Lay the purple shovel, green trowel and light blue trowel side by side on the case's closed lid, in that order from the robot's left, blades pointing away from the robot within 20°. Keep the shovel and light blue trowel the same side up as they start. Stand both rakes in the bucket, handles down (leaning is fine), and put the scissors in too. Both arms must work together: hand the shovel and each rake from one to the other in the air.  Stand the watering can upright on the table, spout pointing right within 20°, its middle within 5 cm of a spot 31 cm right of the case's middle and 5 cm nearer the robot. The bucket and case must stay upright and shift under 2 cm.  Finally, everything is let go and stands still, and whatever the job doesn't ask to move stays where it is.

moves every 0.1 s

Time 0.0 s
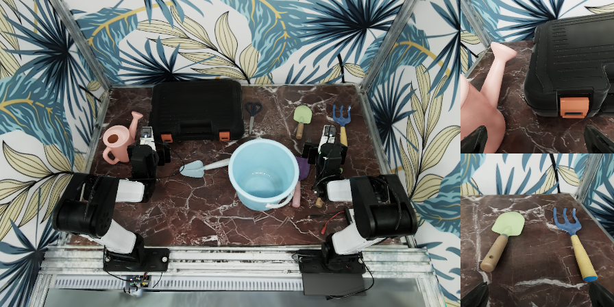C559 R579710386519538591598490484093 L425708387483538591598517511093

R511497507492500502490
R522495514484500504490
R538497525472500508476
R545503529464499511481
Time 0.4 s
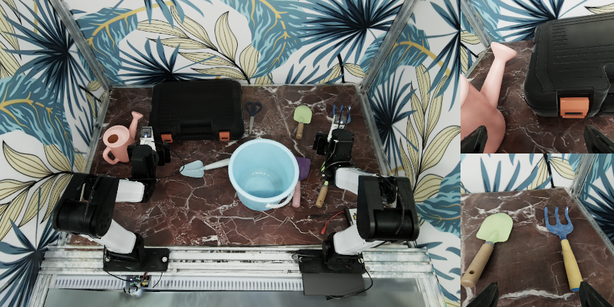C559 R590705394520549585598492481070 L425708387483538591598517511093

R546529525454496513476
R542559516446494515485
R529570503447493516490
R520563494453494515500
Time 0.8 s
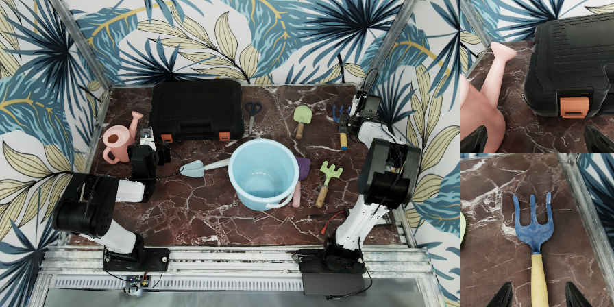C559 R608715407513580558598497482049 L425708387483538591598517511093

R504538485468495511500
R496519483480496507500
R491508481488496504500
R493503489493497503500
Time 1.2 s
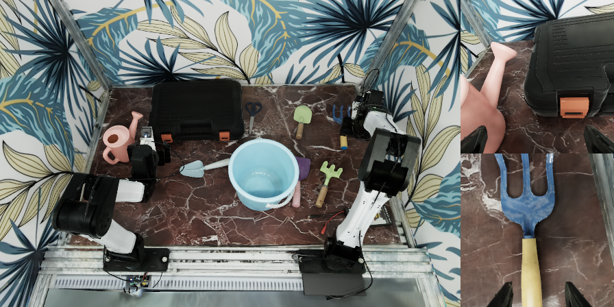C559 R609722403506591541599501485049 L425708387483538591598517511093

R496500495497498502500
R497498498
R498498500
R499497501
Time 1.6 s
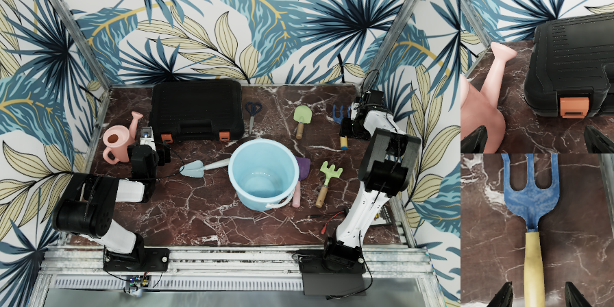C559 R609722402504592539599502486049 L425708387483538591598517511093

R500498501
hold
hold
hold
R498507500 L511489497500508500500
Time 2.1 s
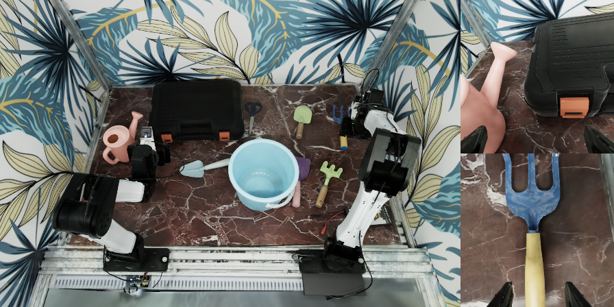C559 R608721402504592540599502486049 L425708386484538591598517510093

R497514501500499500500 L521477495500517500500
R497524502 L538459491500530500500
R497533503 L550447488499540500500
R496535501 L559445486497547501500
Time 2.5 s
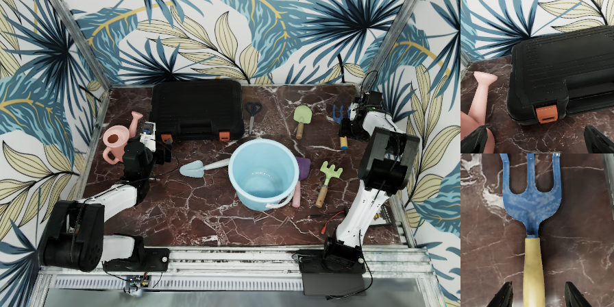C559 R609725403504592540599502487049 L434694384508535593598515486093

R496530501 L564446484495551502500
R497518501 L567452479493553503500
R498511501 L568455475492554503500
R497509500 L568454471492555503500
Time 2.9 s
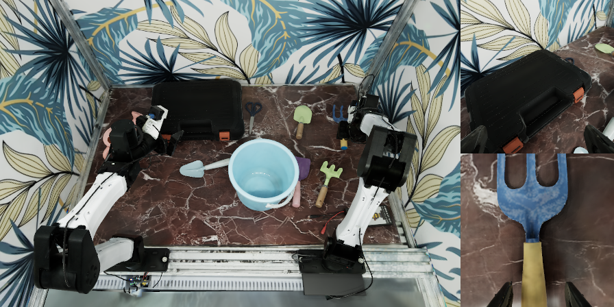C559 R609729404504591540599502487049 L452673382550536579580516442093

R497510498 L566451470493555502500
R497510497 L565453468493555501500
R497510497 L564454465492555501500
R497509497498499500460 L564453461493555500500
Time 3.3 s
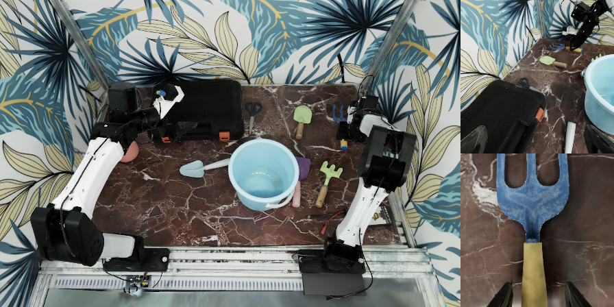C559 R608730404504591540599502487039 L470654380581539544541516410093

R497507498499499500460 L560451459493554500500
R499504499499500500472 L549460459493547500500
R499503498499500500481 L539468460491541500500
R499492497499500500481 L521487464490527500500
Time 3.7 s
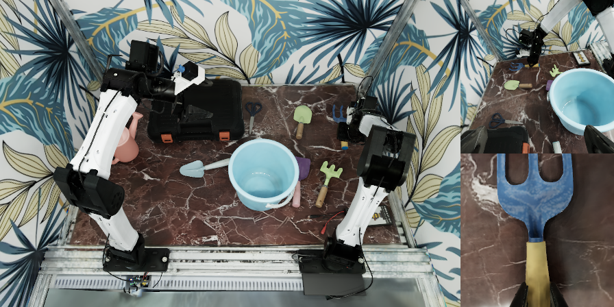C559 R608731404503592540599502487020 L487638376591540505498519402093

R499482497499500500481 L508498469490517499500
R494465494501497500490 L500505473490509499500
R489448491502495501490 L500500481493506498500
R472432485507486503490 L501497487496504497500
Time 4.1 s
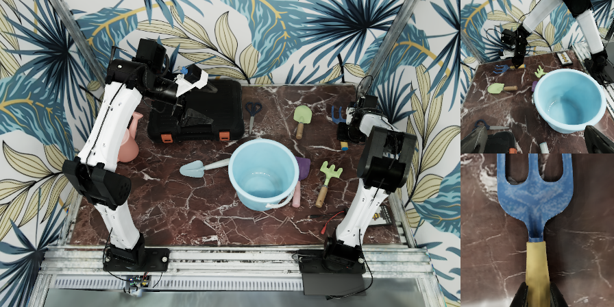C559 R606727401501592538599503490020 L488639371591542495489512401093

R459423482513479505490 L501496490496503497500
R444423477517471508490 L502496493497502497500
R435428474518465509490 L501497496
R430434473519462510490 L501498498
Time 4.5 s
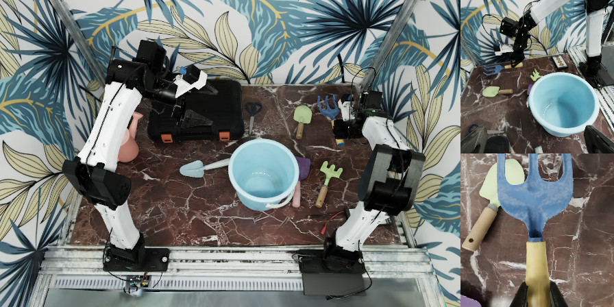C559 R590707395483586549598509518020 L488638369592539492487509401093

R428435471519461511490
R427434470520461511490
R427432468520460512490
R426433466520460512490
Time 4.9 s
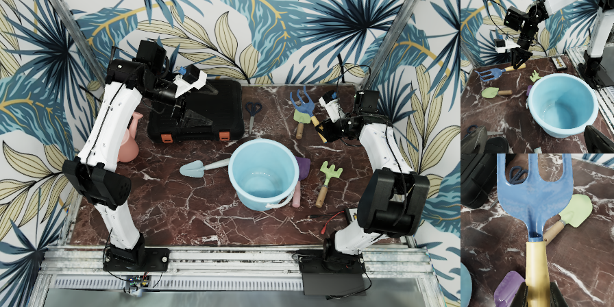C559 R569691387456574552583511555020 L488638369592539491487509401093

R426435463520460513490
R425437461520459513490
R424437460521458513490
R423439459523457514490
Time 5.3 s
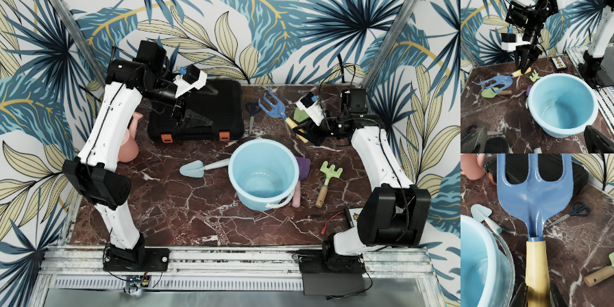C559 R546679377430560538553508585020 L488638369592539491487509401093

R423439458524457515490
R434446462523462514490
R445451466521468513490
R469460478515480511490
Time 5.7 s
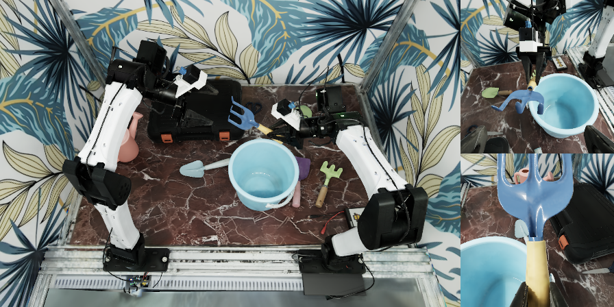C559 R525670367414547517517497598020 L488638369592539491487509401093

R485468488511489508490
R496472495508495506490
R499474498507497505490
R500475498506498505490
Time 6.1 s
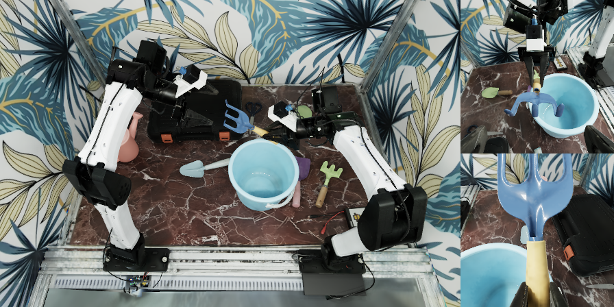C559 R523668366411544513512494599020 L488638369592539491487509401093

R500476498506498504490
R500480498505498504490
R501485497503499502490
R501492497
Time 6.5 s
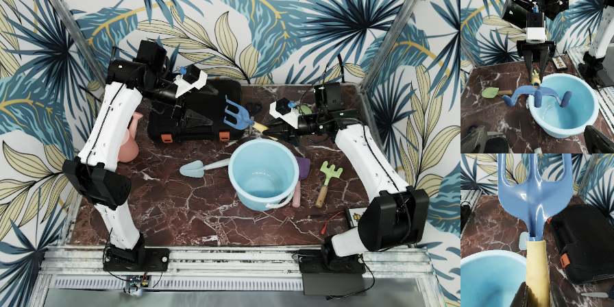C559 R522663366410541514510489599020 L488638369592539491487509401093

R501496497
hold
R501502499
R501502500
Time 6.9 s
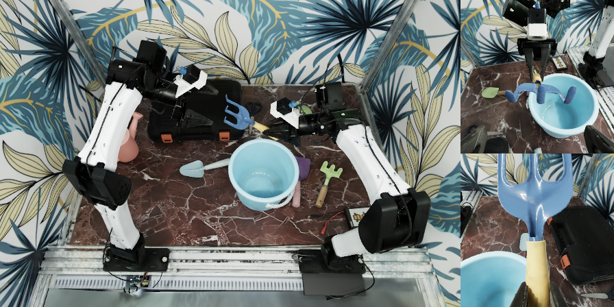C559 R522663365409540514510489599020 L488638369592539491487509401093

hold
hold
hold
L504501499502500500500
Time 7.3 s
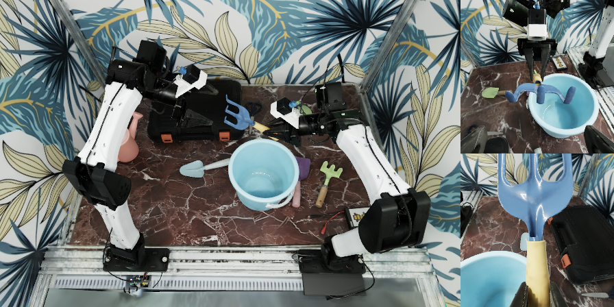C559 R522663365410541513510490599020 L488638369592539491487509401093

L508503497
L515505497503500500500
L519505500504500499500
L524507503504499499500
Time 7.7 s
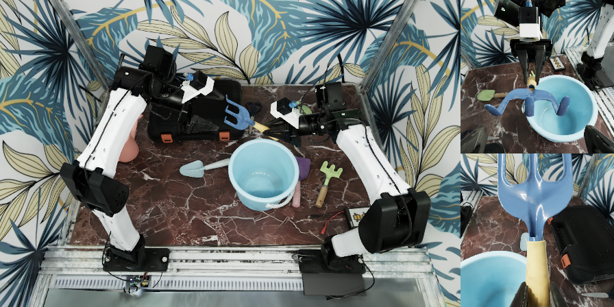C559 R522663365410541513510490599020 L493641366592539490485510402093

L527508506504499499500
L529509507503498499500
L529508508503498499500
L523505509503497499500
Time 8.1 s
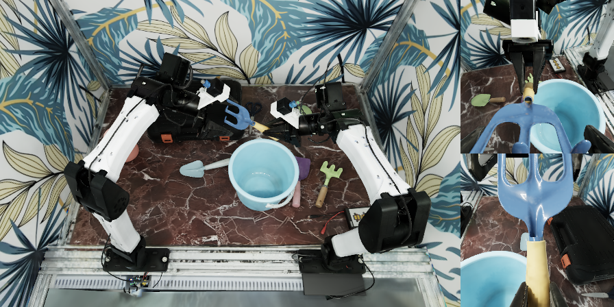C559 R522663365410541513510490599020 L502645365591539489484509402093

L517501509504497499500
L509499509504497499500
L504498508503497499500
L501498507503498500500
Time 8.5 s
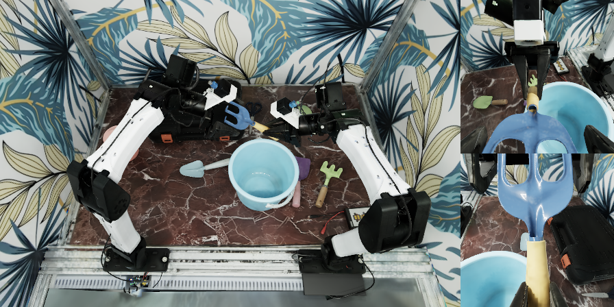C559 R522663365410541513510490599020 L505646366592539491485511402093

L501497505
L501497504
L501497504
L501497504502499499462
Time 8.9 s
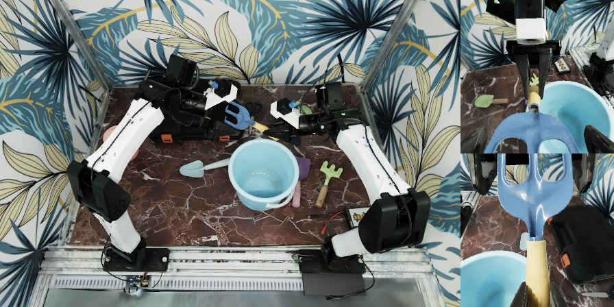C559 R522663365410541514510490599020 L505646367591540492486511402093

L501497503502500499462
L501497502501500499479
L500497501501500499486
L500497501501500499486
L500497501501500499486
L500498501
L500498501
L500498501
L500498501
L500498501
L500498501
L500498501
L500498500
hold
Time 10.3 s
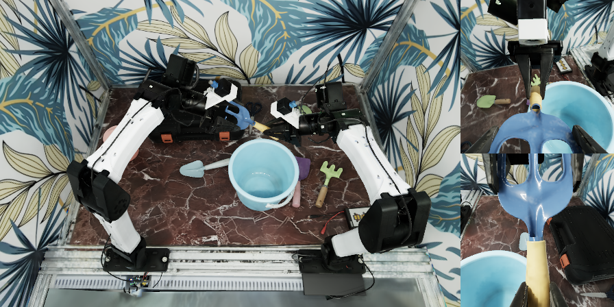C559 R523663365410541514510489599020 L505646367592539493487513402070

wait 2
R500501500500500500527
R500501500499500500527
R500501500500500500523
L499502497
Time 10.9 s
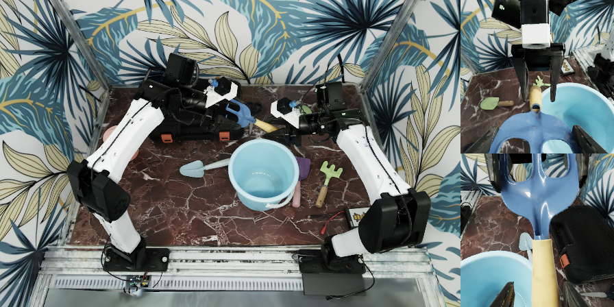C559 R523663365410541514510489599046 L506645368592538494487515402070

L499503497
L499503497
R507496498 L498503497
R513491497 L499503497
R528486493498504500500 L494500497
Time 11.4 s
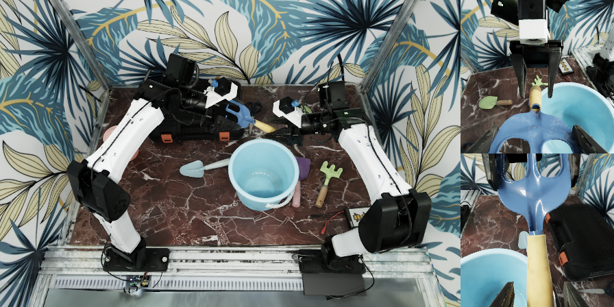C559 R524662366410541515512489599046 L506645368592539493487514402070

R539481488497506500500 L490497497500501502490
R549490480491516498500 L491495488507504506490
R552497473488524497500 L493494479514507510490
R552510469484532496500 L502501465523511518490
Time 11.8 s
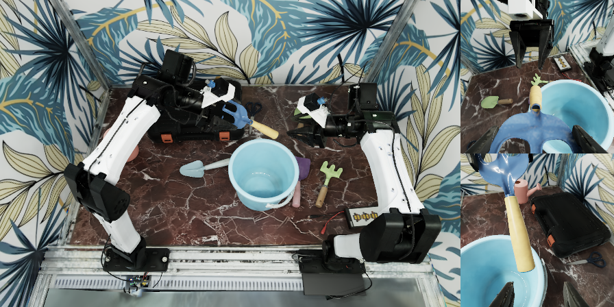C559 R540658364415544529528492596046 L503642365591541493484518403070

R553525471478538495500 L509508455529513525490
R551538477475542495500 L514512447534515529490
R550545481473544495500 L512514449537514532490
R546551481474545495500 L508517455539512533490
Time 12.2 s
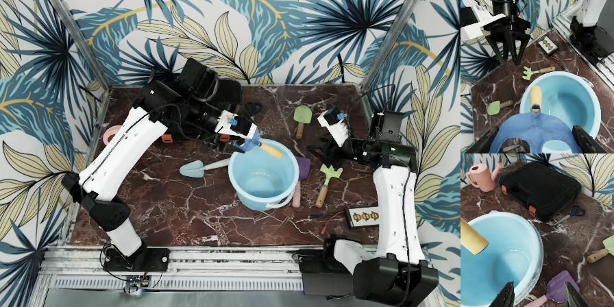C559 R556666354437557553568508573046 L511640343577564494458544421070

R545553482475547494500 L507517461540510534490
R541560482476548493500 L503518472536507531490
R540563484478549492500 L500517483532504527490
R535568485479550492500 L497520502522499521490
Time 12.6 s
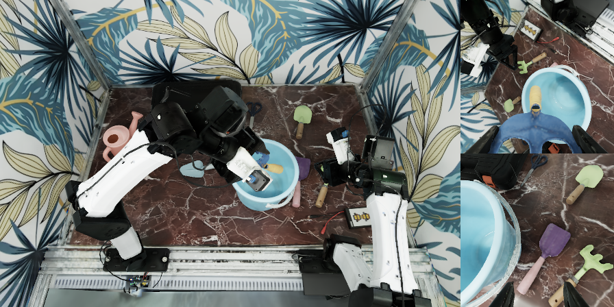C559 R565682348462572558590516539046 L515639327563577507438556445070

R533571486480551491500 L497522514513496516490
R531573486482553490500 L498521519507495511490
R530573487483554489500 L501517515504497508490
R527562490488550489500 L502514512503498506490
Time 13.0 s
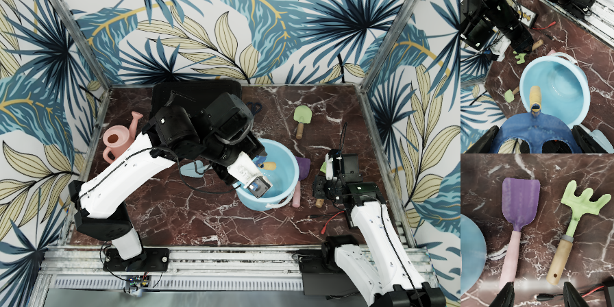C559 R569709340495590544599510490046 L513641328556582515433555450070

R525552493491545490500 L503513511502498506490
R520528500499532492500 L503511509502498505490
R516511503503520494500 L502507506501499503490
R511499506506511496500 L500502503
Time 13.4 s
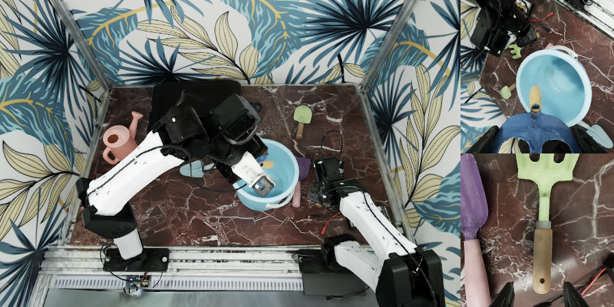C559 R573720339512593535592502461046 L514645330551584518431552450070

R508499503504506497500
R506500501502503497500
R506501499501502497500
R505501498501501497500
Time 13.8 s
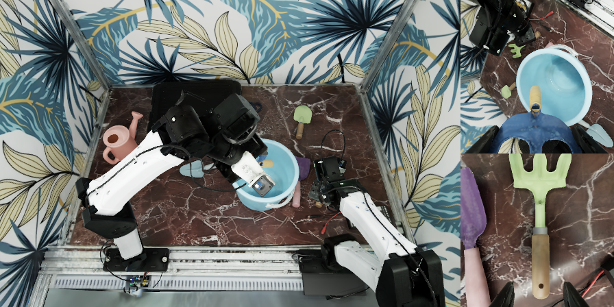C559 R574719339515592537591502458046 L514645330551584518431553450070

R503502498
R502501499
hold
hold
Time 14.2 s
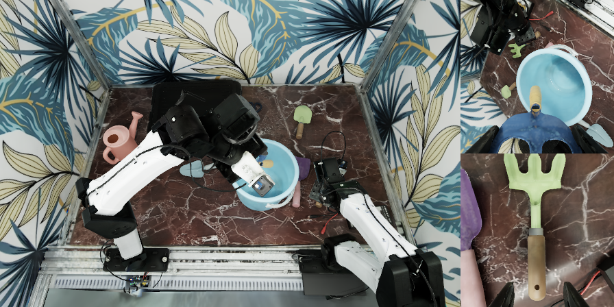C559 R575719339517591537590501457046 L514645330551584518431553450070

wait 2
R500506502 L506510501498500503490
R501511504 L512521504496499507490
R502519507 L520540508493499513490
R503523509 L525557511491499518490
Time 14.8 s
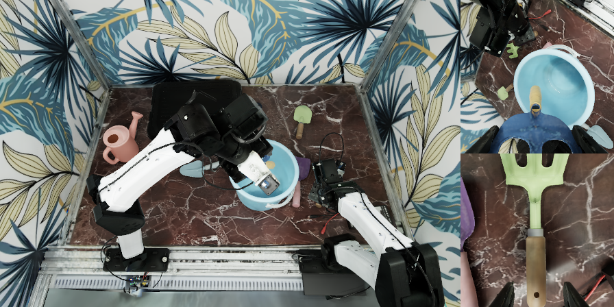C559 R576724339517592535590499457046 L518650332546587515428547448070

R502523511 L523568511490498519490
R501520512 L519570509491498517490
R499513512503498502500 L516566507492498515490
R498508511503499502500 L517564508493497513490
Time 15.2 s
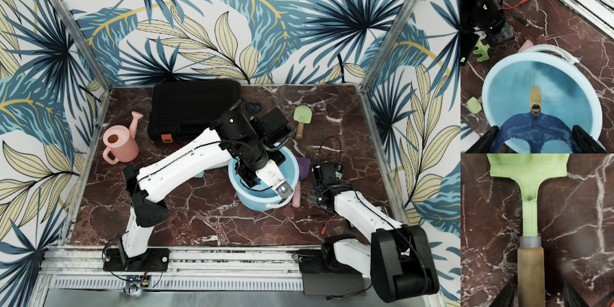C559 R577731341518592535590498457046 L524670335530595507422529445070

R497503509503499502500 L521560510494497513490
R497501505502499502500 L520558510493497514490
R498501502 L516547508494497512490
R498501501 L509536505495497510490
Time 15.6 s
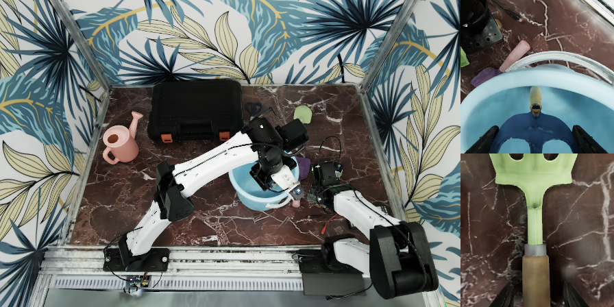C559 R577731342518591537590500457046 L533687339520598502420518443070

R498501501 L499524500497498508490
R498501500 L496518498498498506490
R498501500499499502460 L494514498498498505490
R499501500499499501460 L494512498498498505490
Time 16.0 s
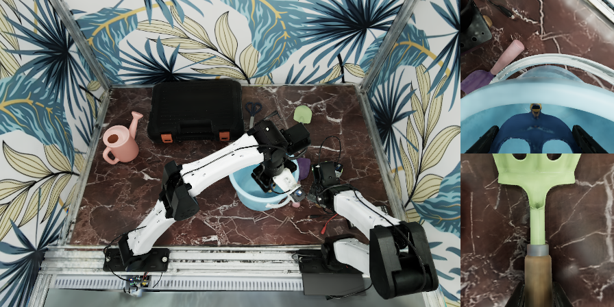C559 R576731343517591537591501458024 L533692339516599500419513442070

R500500500499499501475 L496506499499498503490
R499500499499499500480 L496505499
R499500499499500501480 L497505499500498502490
R499500499499500501480 L496505498499498503490
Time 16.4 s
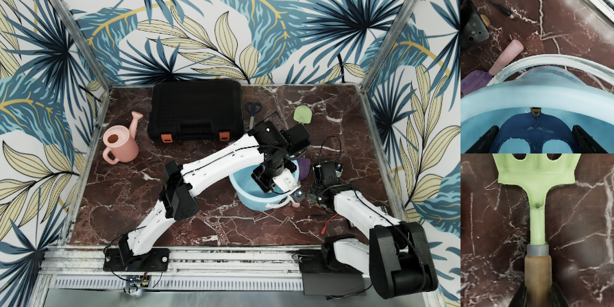C559 R577731343517591537591501458022 L533693339515599500420512442070

L496503499
L497500499
R499490498 L498500499500500501514
R499479498 L498500499500500501512
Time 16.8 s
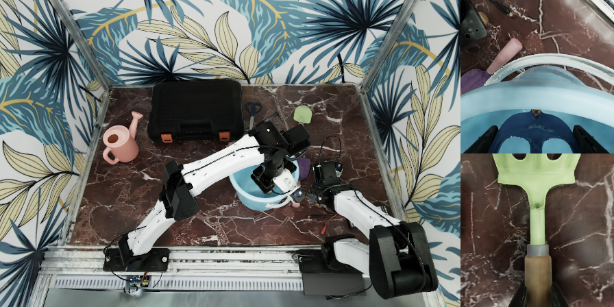C559 R576731342516592536591501458022 L533693339515599500420512441076

R499459499500499500490 L499492499501500500509
R500444501502499500490 L499485499501500499500
R503429503502495501490 L498468499503500494500
R505423501500491502490 L497458498505500491500
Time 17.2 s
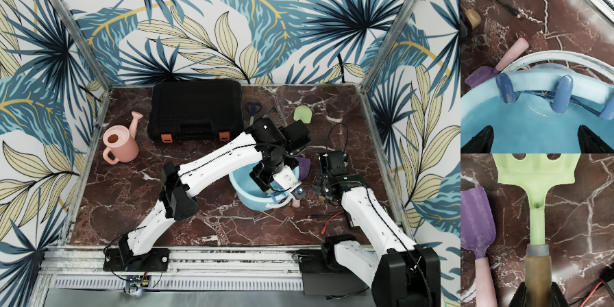C559 R576713344512591539592505460022 L533688339518598502421516441081

R501421500498484503490 L483450496507499489500
R494420500498476505490 L472436495511497485500
R479425502499466507490 L457429495511493481500
R468430504500460509490 L453427499510490476500
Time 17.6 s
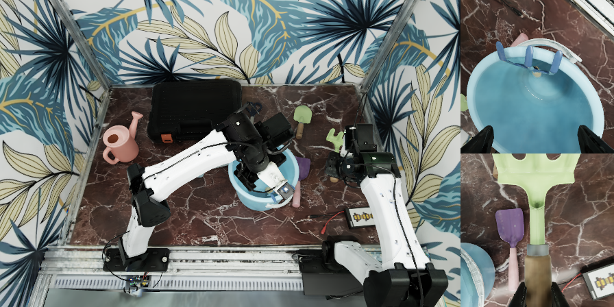C559 R575685348498590543597512479022 L521671336528595510425529440081

R453442507503453510490 L453431503506488472505
R444450509506450512490 L455436508502486469505
R436462510510448513490 L459439509497486465506
R431467512514448514490 L461438507494487462500
